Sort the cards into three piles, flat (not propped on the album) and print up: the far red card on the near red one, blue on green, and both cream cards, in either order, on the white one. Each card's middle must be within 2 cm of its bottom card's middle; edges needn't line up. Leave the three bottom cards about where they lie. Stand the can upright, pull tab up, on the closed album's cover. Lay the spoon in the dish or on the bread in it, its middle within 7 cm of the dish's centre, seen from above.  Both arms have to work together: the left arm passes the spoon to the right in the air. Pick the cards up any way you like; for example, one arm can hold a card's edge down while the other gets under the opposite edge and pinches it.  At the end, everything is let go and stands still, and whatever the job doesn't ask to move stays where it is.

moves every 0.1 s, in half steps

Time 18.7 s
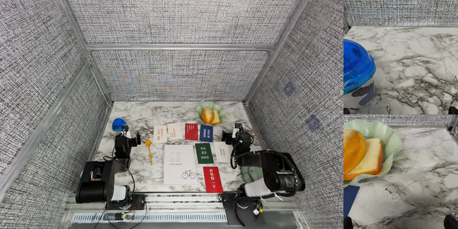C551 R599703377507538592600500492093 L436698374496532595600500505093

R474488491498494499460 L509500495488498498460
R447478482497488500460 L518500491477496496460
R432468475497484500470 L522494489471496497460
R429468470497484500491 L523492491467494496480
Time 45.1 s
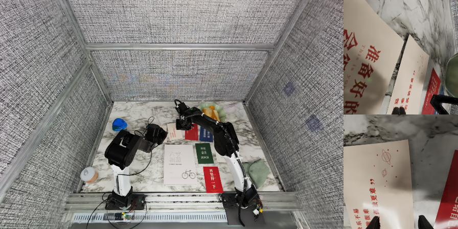C551 R516718392478595521597522505039 L493718386549556567548419533000

R502504501
hold
hold
R502496501
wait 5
R504504501 L503508500496500502500
R509510502 L506516499492500504500
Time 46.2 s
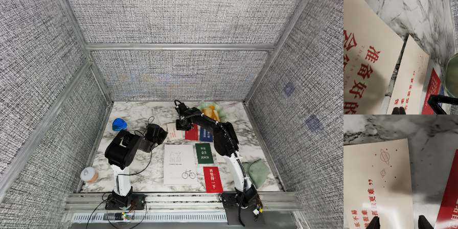C551 R516719392478595521598522505039 L494719386549556566548419533000

R509516502 L504522498488500505500
R504516501500500503500 L501526496486498507500
R502512507505500504500 L501526493485498506500
R502512507 L501528493486498507500
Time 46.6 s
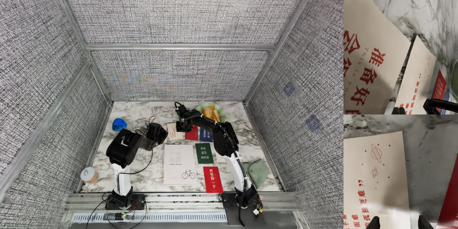C551 R517722391478596520598521504039 L494721387548560564550421536000

R501508508505500504500 L498526493486498507500
R501510508 L498526493486498507500
R502516504 L498524493486498507500
R503520500 L497524495486498507500
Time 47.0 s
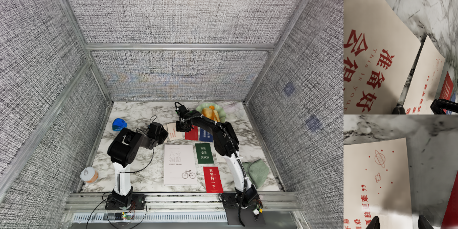C551 R516723392477595523597523505039 L494723387547564561551424540000

R504520498 L496522492489498507500
R504520495 L495522488491498505500
R505520494 L493522486492498504500
R506520492 L493520486492498504500
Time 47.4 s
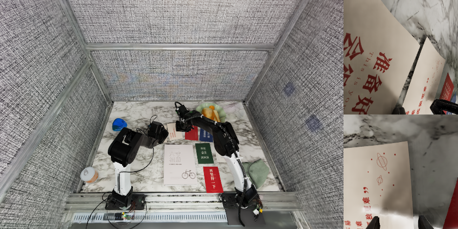C551 R516723393476594524597523505039 L495723388546565560552425541000

R506520492 L493522486492498504500
R506520492 L494522485492500504500
R506520492 L493520486492500504500
R506520492 L493520486492498504500
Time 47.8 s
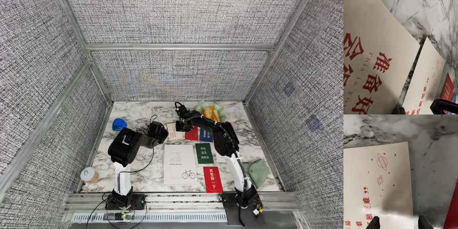C551 R516723393476594524597524506039 L495723388546565560552425541000

R506520492 L493520486492500504500
R506520492 L493520486492500504500
R506520492 L493520486492500504500
R506520492 L495520488492500504500
R506520492 L495518488492500504500
R506520492 L495516488495500503500
R506520492 L495516488495500503500
R506520492 L495516488495498503500
R506520492 L496516489495500503500
R506520492 L496516489495500503500
R508520491 L496516489495500503500
R506520492 L495516491495500503500
R506520492 L496516489495500503500
R506520492 L496516489495500503500
R506520492 L496516489495500503500
R498514490497500500500 L493516489
R487508487 L493516489497500500500
R479508488500500500500 L495516491
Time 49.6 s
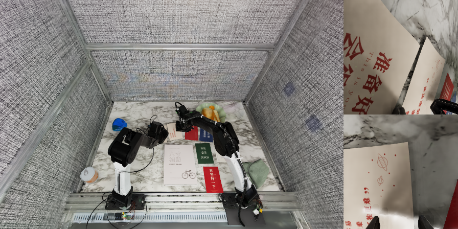C551 R516723393476594525597524505039 L495723388547564561552425540000

R475506490502502501500 L498516490
R468504489 L501516490
R468504489504500501500 L502514491
R471502491 L502514491
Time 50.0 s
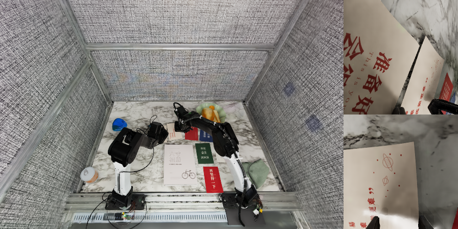C551 R514723393476593527597523504039 L495723388547564561551424540000

R468500492502500504500 L502516491
R470498493501498506500 L502514491
R470496493499496507500 L502516491
R470492493498496509500 L502514491
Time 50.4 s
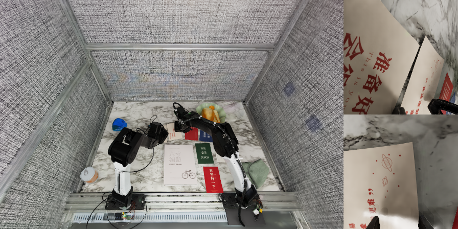C551 R514723393477593527597523503039 L495723388547564561551424540000

R470488493495494512500 L502516491
R470478493490492518500 L502514491
R471468491484490526500 L502514491
R469452490479488535500 L502516491
R468434489477486540500 L502516491
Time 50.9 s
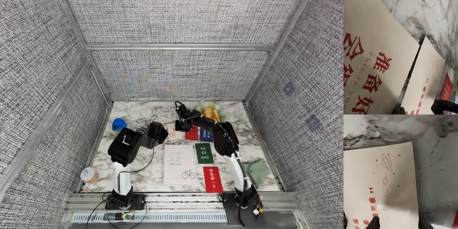C551 R514721393470593521595531501039 L495723388547564561551424540000

R461420488481482542500 L502516491
R457416485485482540500 L502514491
R460432482490482531500 L502516491
R458440478494482526500 L502514491
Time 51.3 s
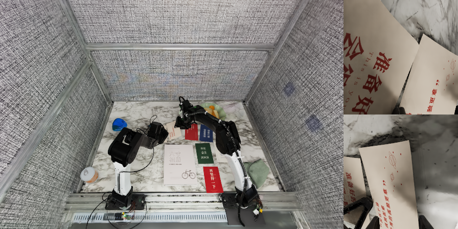C551 R511714392456589512589545502039 L495723388547564561551424540000

R458442481498484522500 L502514491
R465442486502486517500 L502514491
R471446491503488513500 L502516491
R472450493506488508500 L502516491
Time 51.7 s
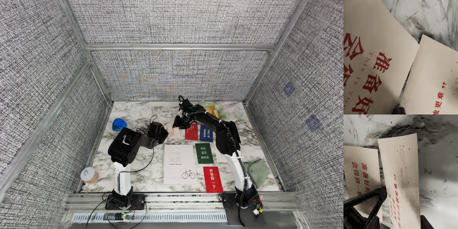C551 R508711391450586509587550504039 L495723388547564561551424540000

R472456493507490504500 L502516491
R474462491509490502500 L502514491
R472470493511490499500 L502516491
R475476495513492497500 L502514491
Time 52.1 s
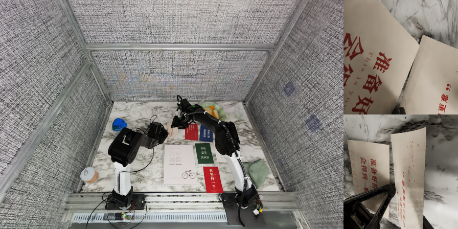C551 R505709389450586508586550508039 L495723388547564561551424540000

R480478499514492496500 L502516491
R486476504513494497500 L502516491
R491476508511496499500 L502514491
R494474511510498501500 L502516491
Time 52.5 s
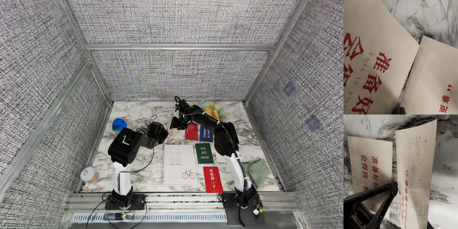C551 R504710388451587508587548510039 L495723388547564561551424540000

R494474511510498501500 L502516491
R492474509509496502500 L502516491
R492474509509496502500 L502516491
R491474508509498502500 L502514491
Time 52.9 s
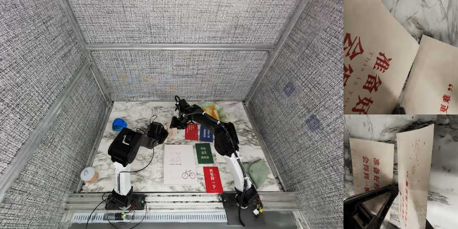C551 R504709388451587509587548511039 L495723388547564561551424540000

R493480505506498502500 L502514491
R497488500 L502514491
R497488500 L502514491
R499488502 L502516491
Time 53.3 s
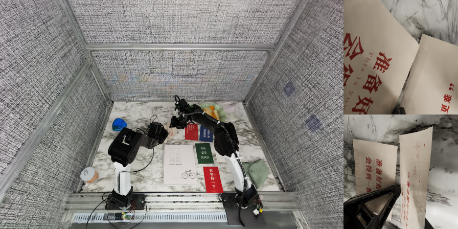C551 R503708389451586511587548513039 L495723388547564561551424540000

R499490502 L502516491
R499490502 L502514491
R500492500 L502516491
R500492500 L502514491
R500492500 L502514491
R500492500 L502514491
R500492500 L502516491
R500492500 L502516491
R500492500 L502514491
L502514491
L502516491
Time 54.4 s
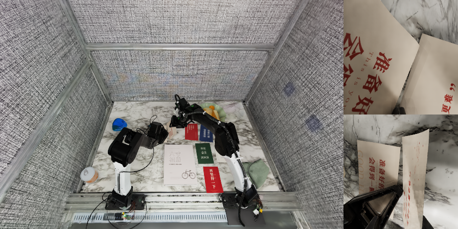C551 R503706389450586512587548513039 L495723388547564561551424540000

L502516491
R500504500 L502516491
R500504500 L502514491
R500504500 L502514491
R500504500 L502514491
L502516491
L502516491
L502514491
R503504500498500499460 L502514491
R504502501498500499460 L502516491
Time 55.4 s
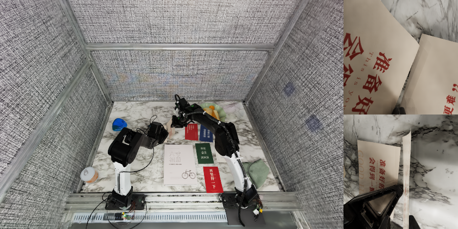C551 R503707389451586512587548513009 L495723388547564561551424540000

R506502499498500499482 L502514491
R498498499 L502514491
R501472498 L498494512503496500500
R506446499 L493472533508494496500
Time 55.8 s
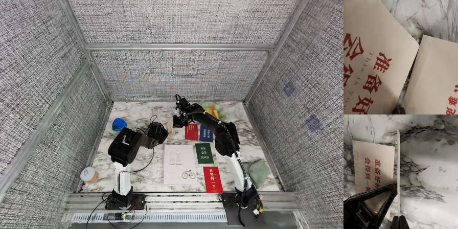C551 R505706389452587511588547512001 L495723388547564561551424540000

R527428499 L492458548514494496500
R544422497497496503499 L491444560519492493500
R556446489493496499499 L493440559520494491500
R576460490491496498499 L489432564521496497500
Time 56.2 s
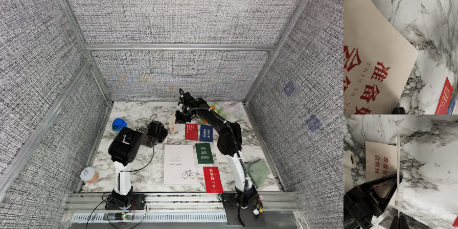C551 R510696390450586511586549513001 L494723390546565561551425542000

R584468487490494497499 L488424568520498501500
R591470482490492497499 L488414574523502504500
R568480481490492497499 L493414567526502500500
R567484475490492499499 L496410564524506502500
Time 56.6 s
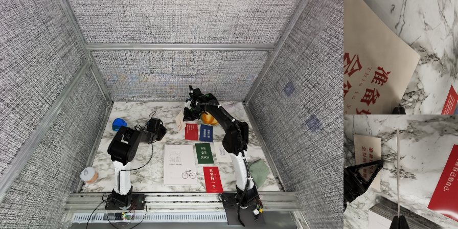C551 R522691391450586509587549512001 L491723392542570558556430545000

R571486471489492501499 L499404564525510505500
R582484467489490501499 L498400568523514506500
R566486471492492501499 L502402567526512503500
R568490468490494502499 L503406559524514502500
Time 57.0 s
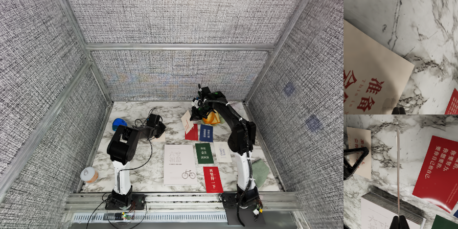C551 R534688390449586506586550513001 L488721395539576553563437545000

R569498458489492504499 L502412554520516504500
R579498452486492507499 L500412557518518507500
R560496462489494507499 L503410559524514502500
R563494462491494508499 L502414554522516502500
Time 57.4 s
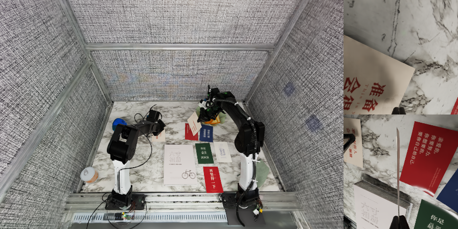C551 R545687386447585503585552512001 L486720395535581546571444544000

R562498453491492511499 L502420548519518503500
R571502442488492511499 L499416554517520504500
R554498454491494511499 L502414557524516499500
R556498455493494512499 L502420551521516499500
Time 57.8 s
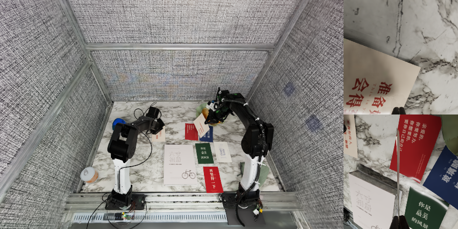C551 R556687382444583501582556512001 L484719395533586538578452541000

R555500450491494514499 L500426547518518500500
R565504437490494515499 L499422551517520501500
R551502448490494512499 L504420555523516498500
R550502446491496514499 L502424551521518499500
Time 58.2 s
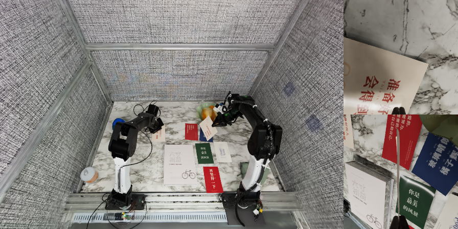C551 R567688377440580500580560511001 L482719393530590530583459538000

R549504442492494516499 L500430547518520500500
R559508429489494519499 L496430549517522501500
R546504445492496516499 L498430553521516497500
R543508442493498518499 L497430547518516497500
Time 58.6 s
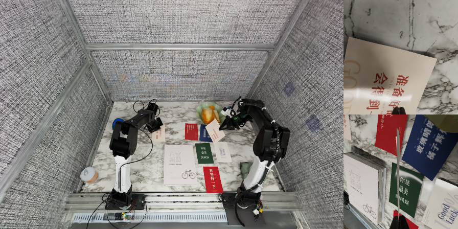C551 R577689371436577500576564510001 L480718392528594521588466533000

R538512433495498522499 L499434546517518498500
R544516422495498525499 L497434547516520500500
R534508440495500522499 L499436548519516495500
R529514441499500523499 L495440543518518497500
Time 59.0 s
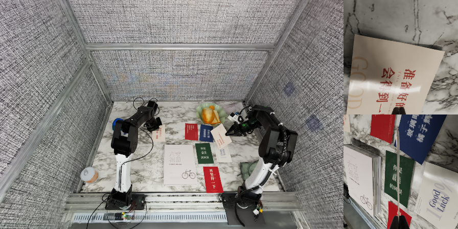C551 R585692364431572501572569509001 L478718391526596514592472528000

R522520433501500527499 L492442540515518497500
R525528420501502530499 L493442543514520499500
R522518443504504524499 L497442547519516495500
R509526461505502519499 L494446539517518496500
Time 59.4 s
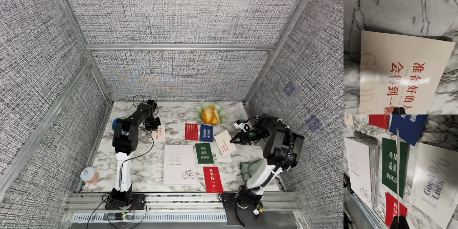C551 R591698354424565504565576508001 L476717389523597504595477521000

R498532475506498515499 L492450535514518496500
R495542475501500514499 L491450539514518496500
R497536479500500513499 L495452543518514494500
R497536485495502512499 L497454541521512494500
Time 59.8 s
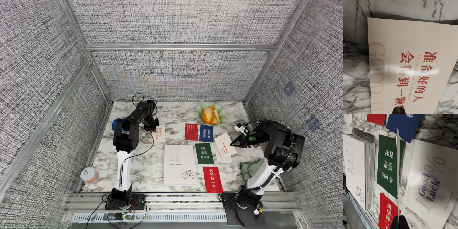C551 R592702352422563507563577513001 L473717386521598495597480514000

R492536488494502511499 L498456543521512494500
R490536487491502511499 L499456548522510492500
R489532485490502512499 L501458552524508494500
R490530487490502512499 L501458552525506492500
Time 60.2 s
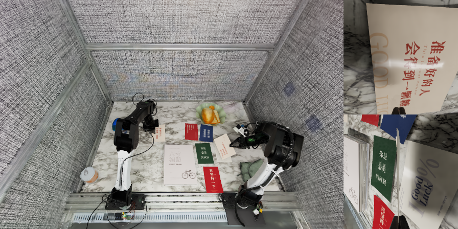C551 R592706352422563508563576515001 L472718384520597490598481510000

R489528485488502511499 L501458552525506492500
R487528484488502511499 L501458555525506492500
R488526483488502511499 L501458555526504493500
R488522483487502513499 L502458557528502492500
